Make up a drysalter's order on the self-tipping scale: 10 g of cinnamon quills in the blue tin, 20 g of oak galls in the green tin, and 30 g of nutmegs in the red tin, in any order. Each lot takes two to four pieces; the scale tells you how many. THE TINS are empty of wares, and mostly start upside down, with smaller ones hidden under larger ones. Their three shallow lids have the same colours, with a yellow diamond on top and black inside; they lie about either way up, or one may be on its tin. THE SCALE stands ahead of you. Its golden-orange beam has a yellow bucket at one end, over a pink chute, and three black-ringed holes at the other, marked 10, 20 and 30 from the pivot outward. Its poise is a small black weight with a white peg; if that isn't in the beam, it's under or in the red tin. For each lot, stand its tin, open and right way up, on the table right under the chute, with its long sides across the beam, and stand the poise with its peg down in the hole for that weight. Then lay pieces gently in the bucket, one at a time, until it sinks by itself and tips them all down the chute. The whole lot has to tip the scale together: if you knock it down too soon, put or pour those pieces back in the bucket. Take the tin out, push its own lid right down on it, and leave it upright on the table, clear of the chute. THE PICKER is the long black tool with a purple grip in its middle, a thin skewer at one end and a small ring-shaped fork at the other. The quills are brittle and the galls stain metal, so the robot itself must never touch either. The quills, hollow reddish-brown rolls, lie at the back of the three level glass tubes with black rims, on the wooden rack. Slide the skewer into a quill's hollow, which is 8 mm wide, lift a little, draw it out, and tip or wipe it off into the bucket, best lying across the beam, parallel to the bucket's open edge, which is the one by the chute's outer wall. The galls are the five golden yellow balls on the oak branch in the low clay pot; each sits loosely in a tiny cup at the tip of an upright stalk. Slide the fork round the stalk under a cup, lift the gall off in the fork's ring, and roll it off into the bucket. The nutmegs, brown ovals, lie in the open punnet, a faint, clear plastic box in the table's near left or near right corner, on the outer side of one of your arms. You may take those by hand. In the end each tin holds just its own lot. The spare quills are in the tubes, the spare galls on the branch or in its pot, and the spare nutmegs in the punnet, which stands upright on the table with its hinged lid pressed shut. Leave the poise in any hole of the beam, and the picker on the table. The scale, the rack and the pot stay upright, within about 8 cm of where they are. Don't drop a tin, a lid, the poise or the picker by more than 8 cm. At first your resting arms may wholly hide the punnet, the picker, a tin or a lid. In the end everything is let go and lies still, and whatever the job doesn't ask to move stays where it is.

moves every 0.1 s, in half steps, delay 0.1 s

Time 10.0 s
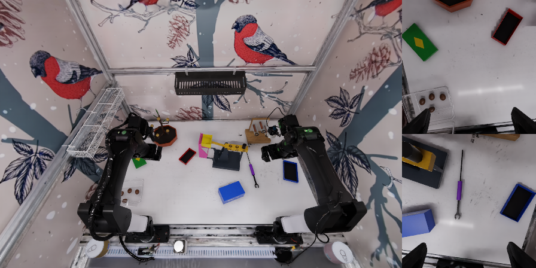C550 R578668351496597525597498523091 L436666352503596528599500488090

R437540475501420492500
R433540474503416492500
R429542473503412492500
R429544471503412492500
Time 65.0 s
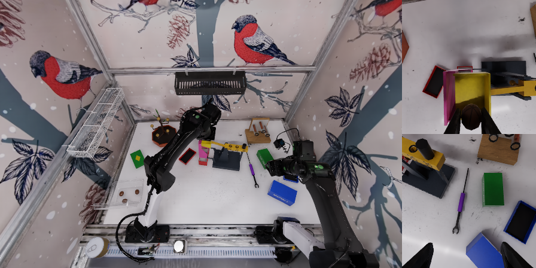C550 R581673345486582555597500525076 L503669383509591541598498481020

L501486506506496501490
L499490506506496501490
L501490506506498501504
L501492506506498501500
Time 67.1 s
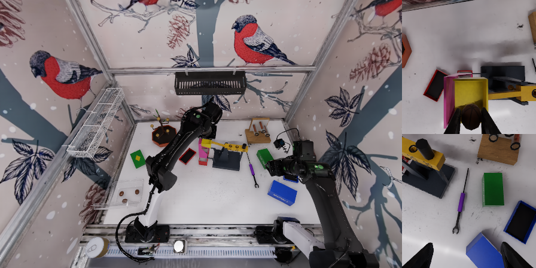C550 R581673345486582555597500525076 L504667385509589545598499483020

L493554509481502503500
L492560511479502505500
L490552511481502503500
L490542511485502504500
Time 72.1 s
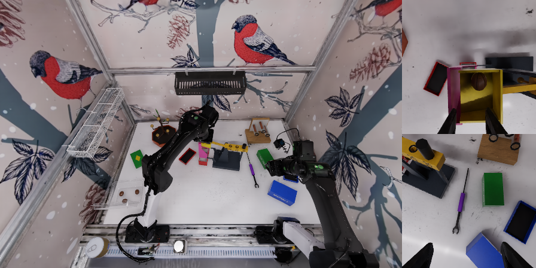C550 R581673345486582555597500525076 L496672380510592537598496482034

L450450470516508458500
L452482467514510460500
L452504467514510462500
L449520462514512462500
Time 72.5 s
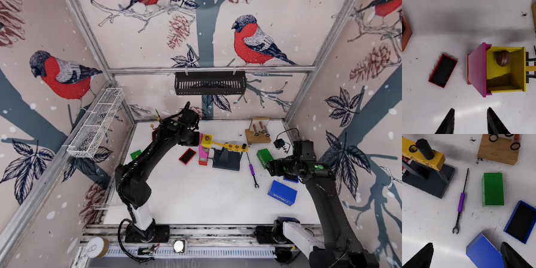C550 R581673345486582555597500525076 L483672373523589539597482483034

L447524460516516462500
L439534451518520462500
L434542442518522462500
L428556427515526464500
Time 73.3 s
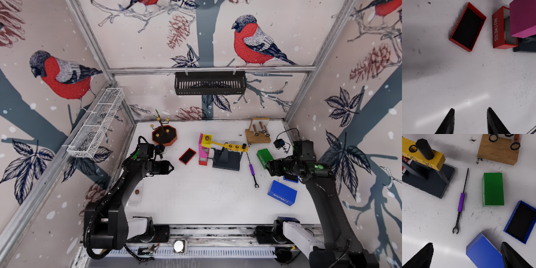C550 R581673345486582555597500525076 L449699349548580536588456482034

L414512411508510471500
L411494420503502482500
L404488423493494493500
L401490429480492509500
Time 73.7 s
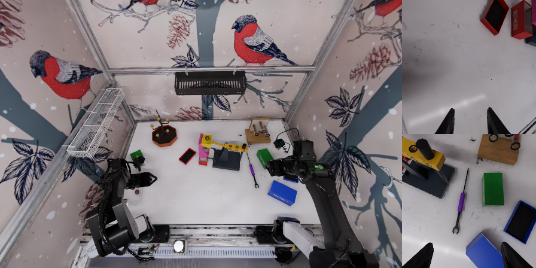C550 R581673345486582555597500525076 L428703338549578539586450491034

L394490438474490525500
L400502439466490537500
L406512438461488545500
L431512449466490539500
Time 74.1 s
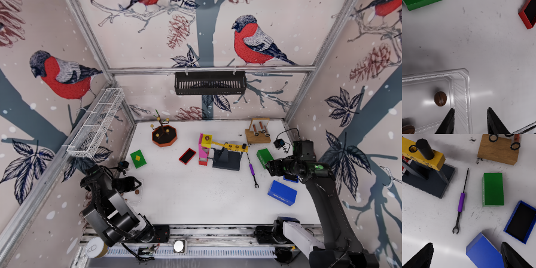C550 R581673345486582555597500525076 L410703331532589532593465505034

L449508464475490533500
L473498480487494520500
L487492490494496511500
L497488495499498506500
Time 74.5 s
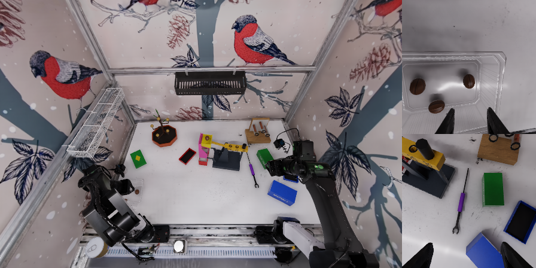C550 R581673345486582555597500525076 L404706327519596522597478511034

L500488498
L502486500
L504486501
L504486501
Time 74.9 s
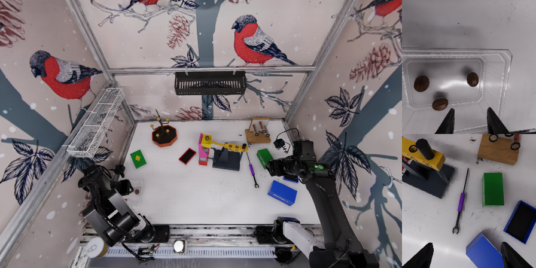C550 R581673345486582555597500525076 L403706326517596521597480511034

L504486501
L506492501
L506494501
L506498501
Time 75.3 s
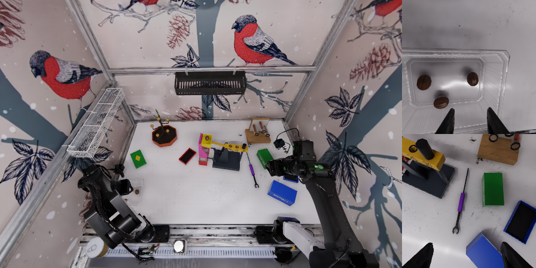C550 R581673345486582555597500525076 L403705326516596522597481512034

L504498501
hold
hold
hold
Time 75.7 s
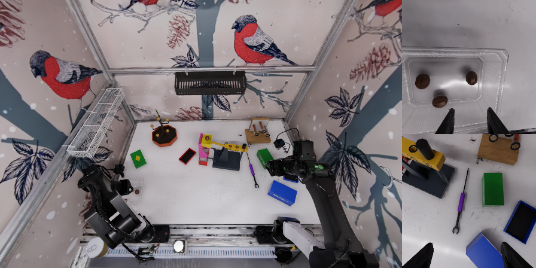C550 R581673345486582555597500525076 L404704326517596522597480512034

hold
hold
L495502507504498503500
L490504513505498505500
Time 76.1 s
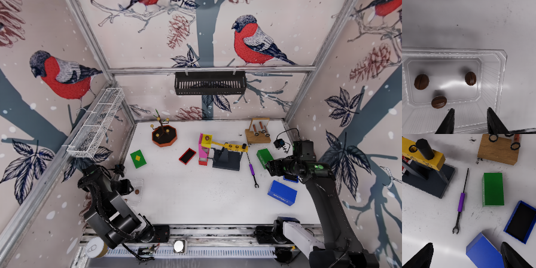C550 R581673345486582555597500525076 L404704326517596523597479512034

L491522521507498505500
L496542528507498505500
L506564527
L511580524
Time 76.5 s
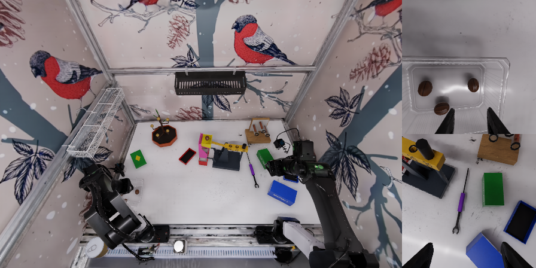C550 R581673345486582555597500525076 L404707329515595526598482512034

L512578518
L510572514500500500500
L511558508498500500500
L512550504496500497500
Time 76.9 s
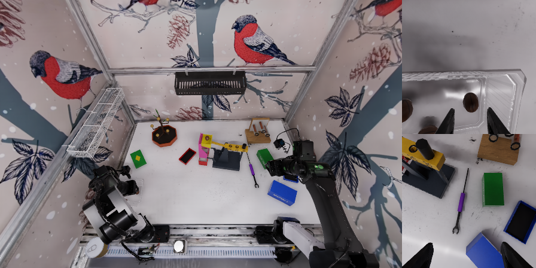C550 R581673345486582555597500525076 L406717331517595525597480511034

L510536497
L511528492494502497500
L510522489494502497500
L510520489494502497500
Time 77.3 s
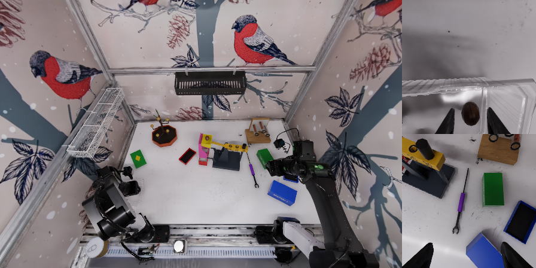C550 R581673345486582555597500525076 L407720332517595525597480511034

L508518489494502497500
L508518489
L508518489
L508518489
L507516491
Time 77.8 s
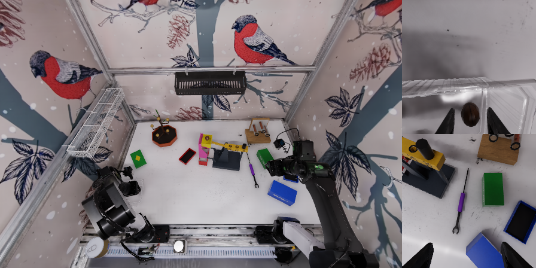C550 R581673345486582555597500525076 L407721331518595524597479511034

L505510495
L502504498
hold
hold
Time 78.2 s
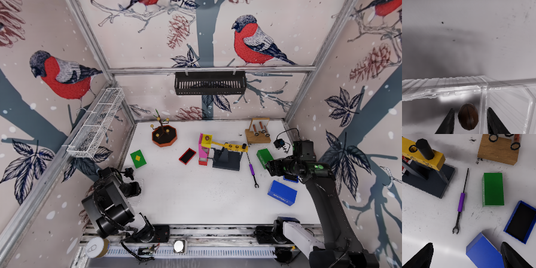C550 R581673345486582555597500525076 L408722330519596523597478511034

hold
L498500498500500502480
L498500498500500500480
L498500500500500502489
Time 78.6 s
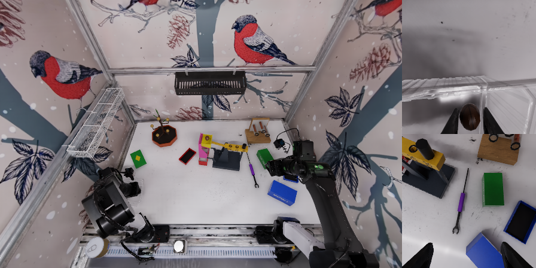C550 R581673345486582555597500525076 L408722330519596523597478511021

L498500500500500500493
L498500500500498500493
L498500500500498500493
hold
L498500500500498500504
hold
L500500500500500500490
L505498491496500497490
L509496483493500495504
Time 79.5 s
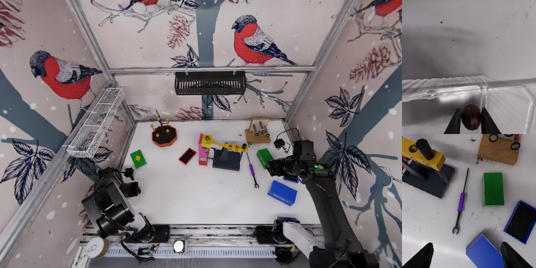C550 R581673345486582555597500525076 L408722330519596523597478511020

L510472471491502493500
L514448462489504490500
L505416466495504491500
L497396481503504492500
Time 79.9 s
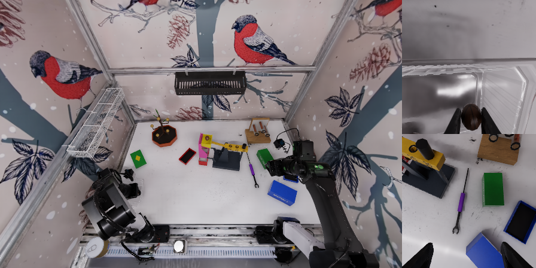C550 R581673345486582555597500525076 L409717327522596519596476512020

L508400503516504484500
L525412520526506474500
L556428545538506459500
L573436567549504453500
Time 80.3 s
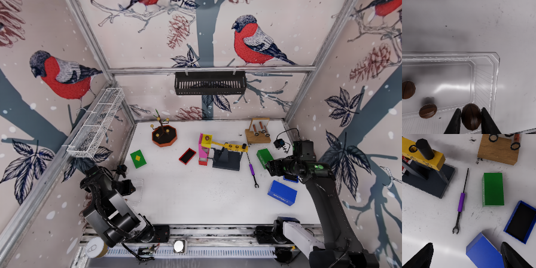C550 R581673345486582555597500525076 L408705328528592528595469509020

L587450580549504455500
L593462582545502458500
L608484574529504470500
L613496571517502480500
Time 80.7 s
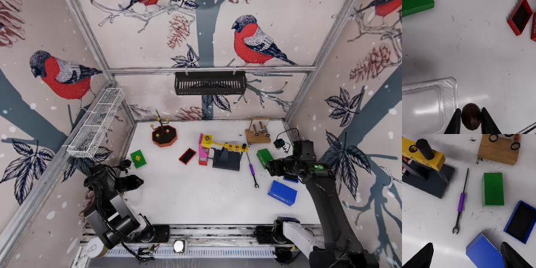C550 R581673345486582555597500525076 L422702338545579541587452498021

L615494567507500497500
L611488567499496506500
L603466572497492518500
L596448577496488526500
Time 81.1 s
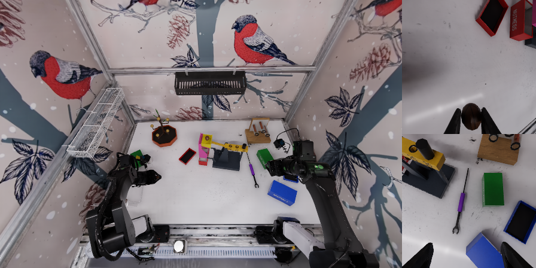C550 R581673345486582555597500525076 L445703344548581534587452490021

L589418586500486530500
L584400591504486531500
L579398580502486531500
L575400568497486532500
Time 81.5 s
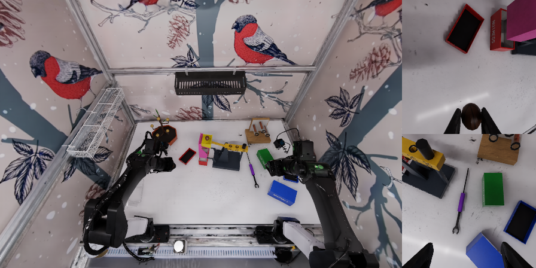C550 R581673345486582555597500525076 L463689357538586534593466485021

L571408557497488532490
L565412550497490532504
L557426541499492532500
L551436538499492532500
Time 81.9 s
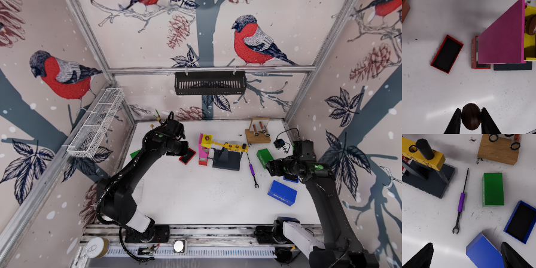C550 R581673345486582555597500525076 L479673368527590535596478484020

L547450535499494532500
L547460537501494533500
L550476542506494529500
L556488547508494527500
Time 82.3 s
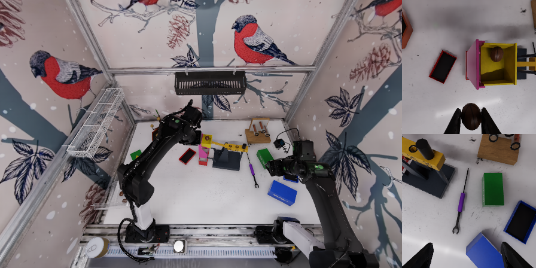C550 R581673345486582555597500525076 L491665375516591538598490482020

L558504547509494522500
L558512549512494514500
L538514532509496509500
L521506519507498505500
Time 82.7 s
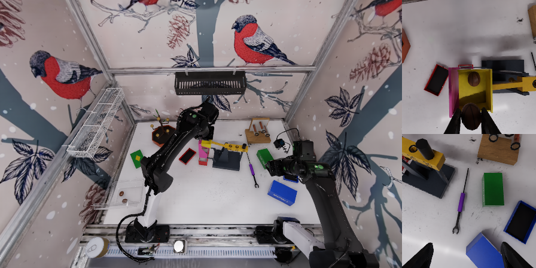C550 R581673345486582555597500525076 L503668382510591541598498481020

L506496511508496503500
L501490508506496501500
L501490508506496501500
L501490508506496501500
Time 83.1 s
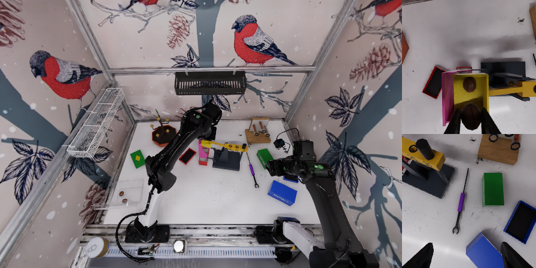C550 R581673345486582555597500525076 L503668383509590542598499481020

L501494508506498501500
L503496508
L503498507
L503498507
